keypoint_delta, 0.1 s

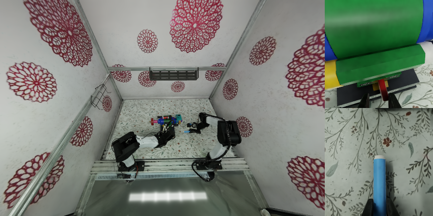R 271 850 423, -57 82 -1, -1 0 100, 14. L 42 807 403, 20 60 77, 98 -6 -21, 23. Camera 878, 0 76 65, 100 0 0

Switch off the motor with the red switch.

R500500500499500514500500485 L490511505478506505485501499
